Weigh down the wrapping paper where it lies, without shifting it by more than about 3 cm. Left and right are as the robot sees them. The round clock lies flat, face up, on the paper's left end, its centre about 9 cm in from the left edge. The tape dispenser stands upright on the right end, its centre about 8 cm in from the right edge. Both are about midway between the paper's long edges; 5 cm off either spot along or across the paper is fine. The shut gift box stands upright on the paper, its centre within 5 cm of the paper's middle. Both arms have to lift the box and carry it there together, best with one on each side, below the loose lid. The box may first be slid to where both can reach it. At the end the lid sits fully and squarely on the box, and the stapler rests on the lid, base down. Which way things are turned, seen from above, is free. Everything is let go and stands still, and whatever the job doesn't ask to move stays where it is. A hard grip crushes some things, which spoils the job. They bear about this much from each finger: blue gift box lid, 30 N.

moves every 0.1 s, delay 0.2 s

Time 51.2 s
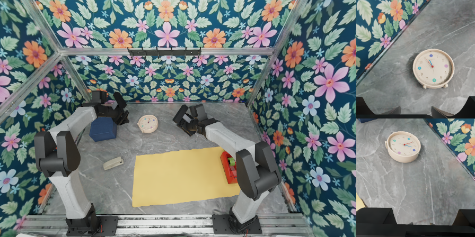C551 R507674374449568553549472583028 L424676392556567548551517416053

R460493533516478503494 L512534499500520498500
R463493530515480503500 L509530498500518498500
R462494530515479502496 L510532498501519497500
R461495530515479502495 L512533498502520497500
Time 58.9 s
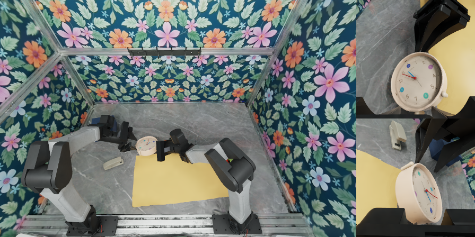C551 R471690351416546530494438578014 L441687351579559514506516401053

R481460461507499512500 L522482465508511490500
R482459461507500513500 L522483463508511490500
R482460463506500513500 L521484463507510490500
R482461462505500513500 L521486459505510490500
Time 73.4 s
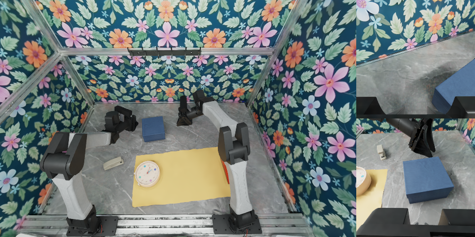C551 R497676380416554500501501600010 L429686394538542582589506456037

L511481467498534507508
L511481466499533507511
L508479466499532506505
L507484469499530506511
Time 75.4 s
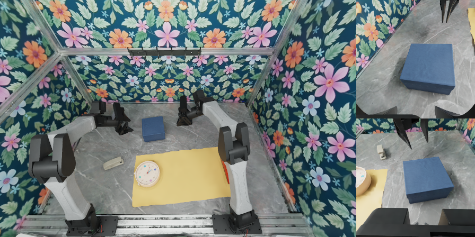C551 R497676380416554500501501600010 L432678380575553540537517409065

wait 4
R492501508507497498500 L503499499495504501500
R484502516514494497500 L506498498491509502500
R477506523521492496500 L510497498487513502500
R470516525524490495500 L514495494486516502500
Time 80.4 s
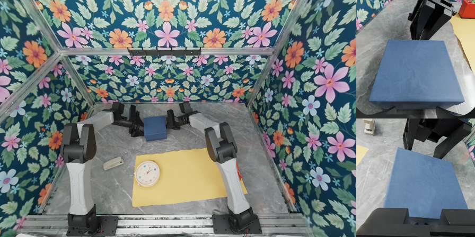C551 R479695388414551506486465593010 L448694383584552513517497402069

R478497485498495503500 L509497496
R477488484498494503500 L510487495499502499500
R476473484499494504500 L511473495500502498500
R475458484500493505500 L512460496501502498500
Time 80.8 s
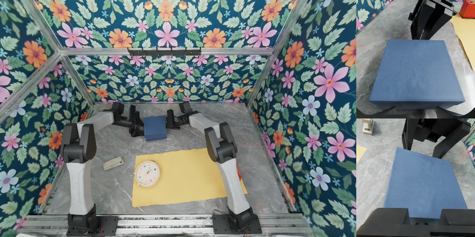C551 R479695389414551507486465593010 L447695383584552514518497402069

R475450484500494505500 L513453496502502498500
R476445485500494505500 L513447497503502497500
R487447479501495505500 L519446487504503497500
R499453472501497505500 L527446478505504497500
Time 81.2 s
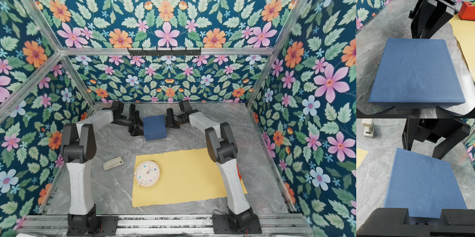C551 R479689389414551507486465593010 L447691383584553513518495402069

R510469461499497505500 L536453469505504497500
R517486456498497505500 L544463464504505497500
R517498462498496505500 L543472470505504496500
R517501464499496505500 L543476473506504496500
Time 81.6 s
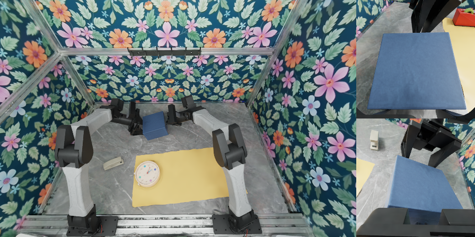C551 R485678379414550509488463592010 L454684374584554510516494401069

R515497465500496506500 L542474475508504495500
R514492466502496507500 L541470476509503495500
R514488467503496508500 L542467477510503494500
R514488467504496508500 L541467477511503494500
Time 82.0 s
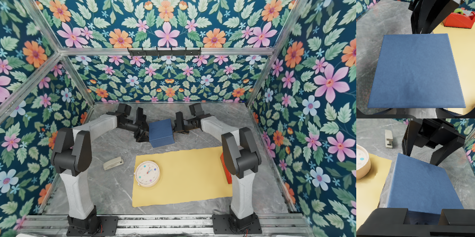C551 R494681369415551509490467594010 L462686365584555507513492401069

R513490467503496507500 L540468478510503494500
R513491465502496507500 L540470476510503493500
R513492464502496507500 L540470475510503493500
R512493464502496507500 L538470475509503493500
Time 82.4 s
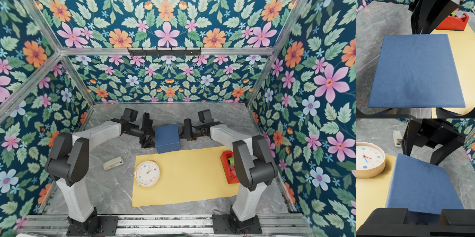C551 R504680358414550512493465593010 L472684354584555505511493401069

R511494462500496506500 L537469476509503493500
R511495462499496506500 L536468477510502492500
R511497458498496506500 L536468475510502491500
R505498465497495506500 L531469482509502491500
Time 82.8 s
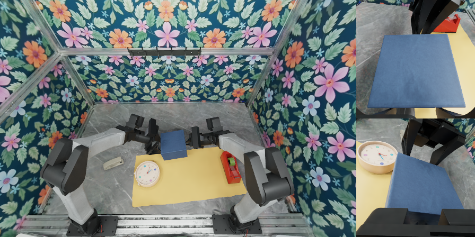C551 R511680348415550515495464593010 L479684345583555504509494401069

R506499462496496506500 L532468481509502491500
R507500459495496506500 L533468478509502491500
R510501452494496506500 L536467472510503490500
R511502449494497507500 L537467471510503490500
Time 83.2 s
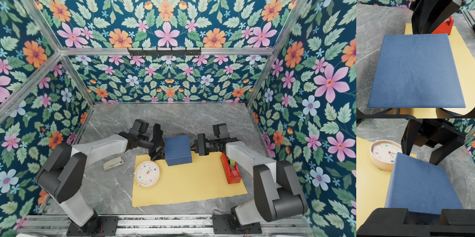C551 R516680341415550517496463593010 L484684338583555503508493401069

R511504449494497507500 L537468471510502489500
R509505452494497507500 L535469474509502489500
R505511461495496506500 L531481479508501489500
R503516469497496506500 L528492484507501490500
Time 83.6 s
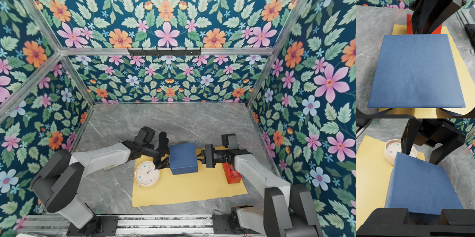C551 R523681329416550519499463593010 L491685327583556501506494400069

R500517474498496506500 L525497487506501491500
R498522480496497506500 L521503495506501491500
R495524488496497506500 L517511502506500492500
R494524494497497505500 L512514506506498493500
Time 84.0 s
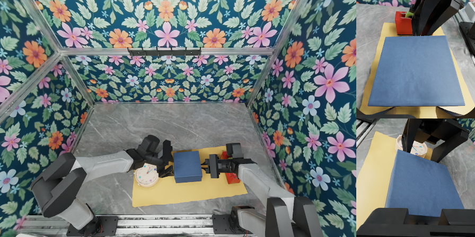C551 R527689321417552519499465594010 L495691320583556500504493400069

R495525496497498505500 L509511507505498494500
R501512497499499501500 L503496507506499497500
R505502497499500499500 L498490507505499500500
R507498497499500497500 L494487506505500501500
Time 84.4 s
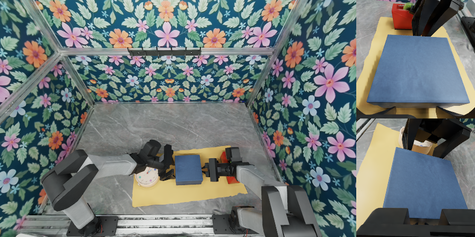C551 R527695321417552518499466594010 L495696320583555500505493400069

R508497496498501496500 L493486506505500502500
R509498496497501496500 L490487504504500503500
R511500498496502495500 L489487502503500504500
R513501499496503494500 L488487500502500505500
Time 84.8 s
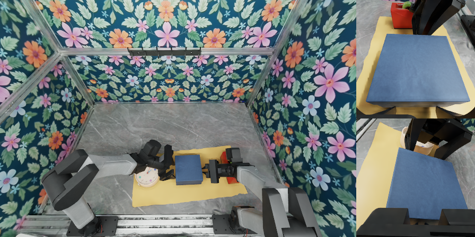C551 R527693320417552518497464593010 L495696320583556499503494400069

R514502499496503494500 L487488500502500505500
R514501498496503494500 L486489500502499505500
R513502498496503494500 L487489501502499504500
R510502499496503495500 L489489503503498503500
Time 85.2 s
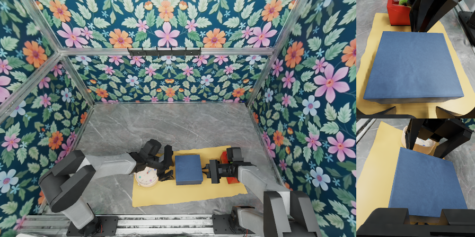C551 R529693320418555518496464593010 L492696318580560496501492400069

R509502499497503496500 L492489505503498502500
R508502500497503496500 L493488507504498501500
R508502500497502497500 L494487507504498501500
R507503500496502497500 L494487508504498501500
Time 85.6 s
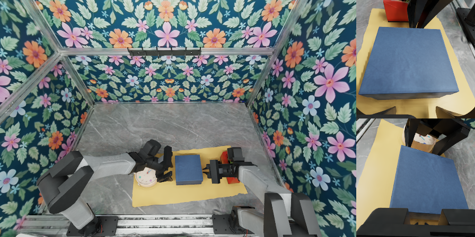C551 R530692319419556518496464593010 L491696317579561495501491400069

R506502500497502497500 L496488508504498500500
R504503499497501498500 L497493507503498501500
R502503498 L497500503
R501502499 L498503500
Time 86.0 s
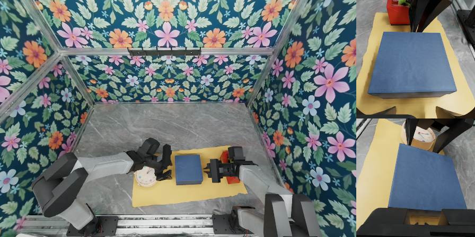C551 R532692320421558519497466594010 L491692319579561499502495400069

L499503499
hold
hold
hold
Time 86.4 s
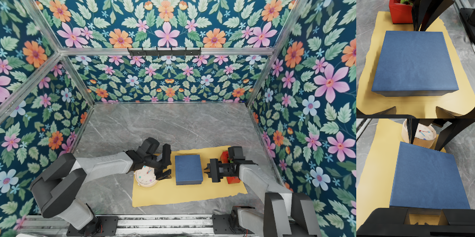C551 R532693319421559517497468595010 L490693319578562499503495400069

hold
R506478501500503496500 L495480496499499506500
R513457501500505492500 L489459493499498512500
R519452504497508492512 L476454496500496513500
R522461502492510494512 L466461498500495512500
R523480494483512496506 L453481495497494514500
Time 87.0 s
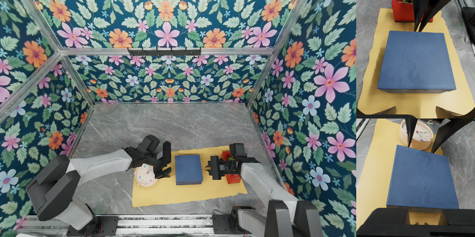C551 R536679324426563524499462593020 L488679321575566504506499400069

R516495487482509498500 L457501493494495514500
R514496490482509501518 L455509492493496511500
R514495494483510503518 L455508489494498507500
R516490501484511504508 L452506488494498505500
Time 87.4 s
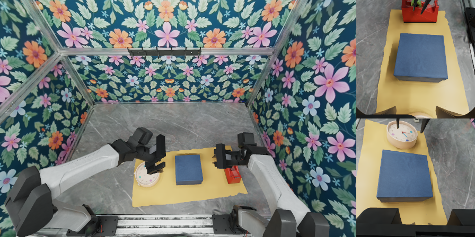C551 R541675325429567524506472596032 L477677321567574505512497401069

R510491500488509503500 L463507486494500503500
R510490500489508503518 L465508485494501503500
R512490500488509503518 L464507486494501502500
R518487504487511503507 L457505487494499502500
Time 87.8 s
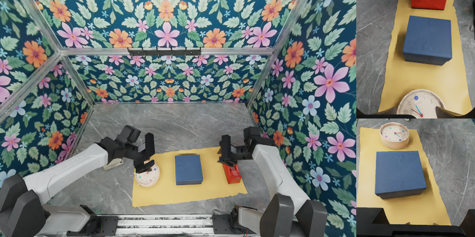C551 R546671327430568523515482597050 L465676322564577509517497401069

R512491502490508502500 L469505487495500501500
R511491500490508502518 L471504487495501500494
R512491499488509502518 L469504487495502500494
R517487503487511502508 L461503489496500500500
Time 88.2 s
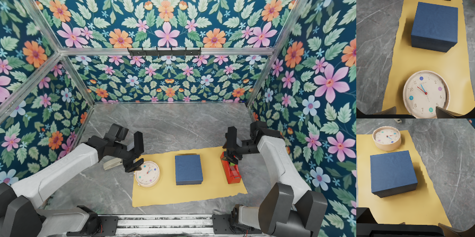C551 R552667331431569524523489597066 L453675323561579511522497402066

R512491502490509502500 L472503489496501500500
R504496497492505502500 L474501490497502499500
R498502492493503502500 L473499492498501499500
R498503493494502502500 L465496497499500499500
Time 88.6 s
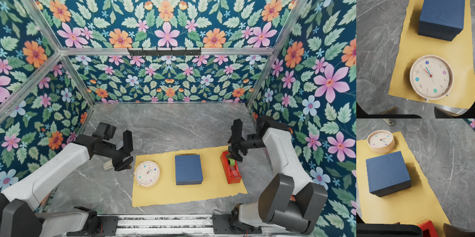C551 R556663333433570525531497595074 L439675323558581513525497403064

R499502496496502501500 L475495498
R499502497497502501500 L476495498499501499500
R499501498 L474498499498501499500
L466500500497500499500
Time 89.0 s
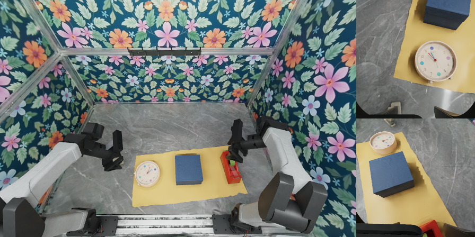C551 R556664332432570523532500595074 L429674323555582515529498404064

L474503500497500499500
L475504498497501499495
L474503497497501499495
L470501500498500500500
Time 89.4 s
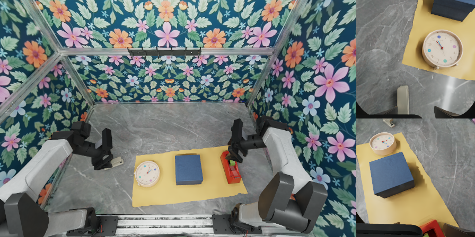C551 R556664332432570523533501594074 L418673324552583517533498406060

L472501501
L484503500498502499500
L489507500498501500500
L490510500498500501500
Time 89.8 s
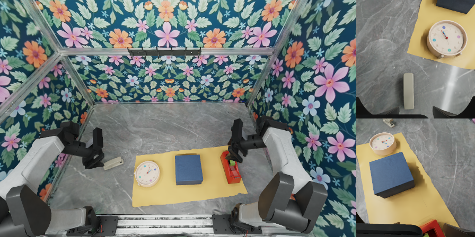C551 R556664332432570523533501594074 L408672325551584519535500406058

L489512502498499502500
L488513502498498502500
L489514503498498502500
L489514504499498502500
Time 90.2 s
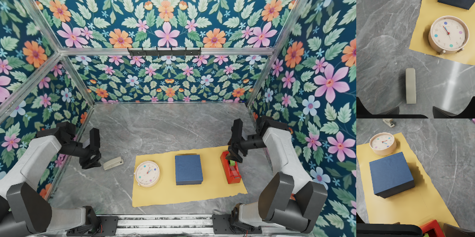C551 R556664332432570523533501594074 L405672325549585519536500407058

L489514505499498502500
L489515505499498503500
L491515505
L494513504
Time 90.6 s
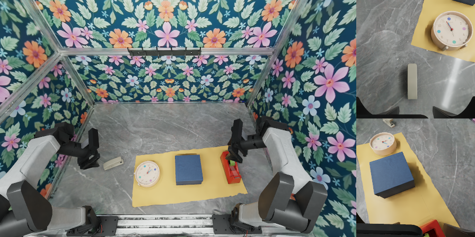C551 R556664332432570523533501594074 L402673325547586520538500408058

L496513503
L497512503
L497512503
L498512503
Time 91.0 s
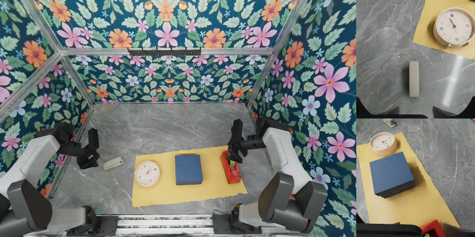C551 R556664332432570523533502594074 L401674326546587520538501408058

L498511502
L499507500
L500503500
hold
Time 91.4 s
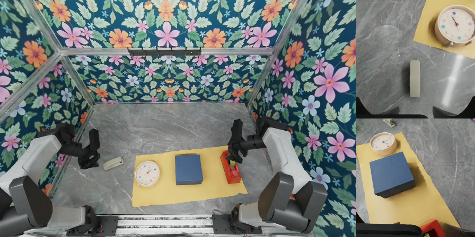C551 R556664332432570523533502594074 L401676326546587519539500408058

hold
hold
hold
L508512502
